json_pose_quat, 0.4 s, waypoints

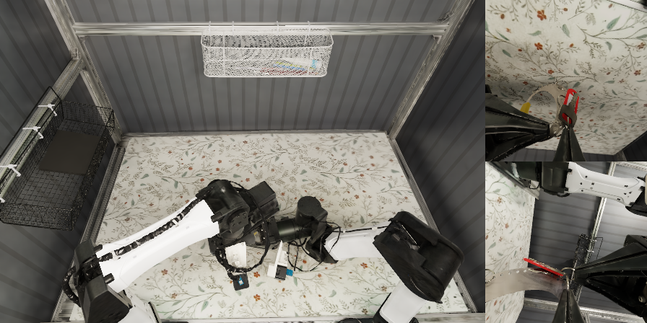R 188 59 184, -20 98 -2, -20 -2 98, 2. L 172 90 203, 16 5 -99, -22 98 1, 2. Camera -121 56 884, 63 0 -77, -2 -100 -1
{"right": {"position": [0.188, 0.059, 0.184], "rotation": [0.001, 0.144, -0.700, -0.700], "gripper": 0.002}, "left": {"position": [0.172, 0.090, 0.203], "rotation": [0.080, -0.110, 0.991, 0.016], "gripper": 0.002}}

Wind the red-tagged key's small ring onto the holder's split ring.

{"right": {"position": [0.187, 0.059, 0.191], "rotation": [0.000, 0.148, -0.695, -0.704], "gripper": 0.000}, "left": {"position": [0.173, 0.090, 0.203], "rotation": [0.081, -0.110, 0.991, 0.017], "gripper": 0.000}}
